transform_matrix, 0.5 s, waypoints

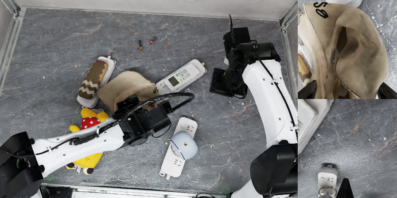R 356 -257 142, 5 1 -100, -17 -99 -2, 0. L 285 17 80, 55 13 -83, -72 -44 -54, 90. Camera 60 -44 841, 34 2 -94, 6 -100 0
right matrix: 0.984 -0.169 0.049 0.356 -0.169 -0.986 0.007 -0.257 0.047 -0.015 -0.999 0.142; gripper: 0.000
left matrix: 0.433 -0.717 0.546 0.285 -0.890 -0.436 0.132 0.017 0.144 -0.543 -0.827 0.080; gripper: 0.090

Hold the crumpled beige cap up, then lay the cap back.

right matrix: 0.984 -0.170 0.049 0.356 -0.171 -0.985 0.007 -0.257 0.047 -0.015 -0.999 0.142
left matrix: 0.425 -0.730 0.535 0.288 -0.894 -0.429 0.126 0.015 0.138 -0.532 -0.835 0.071
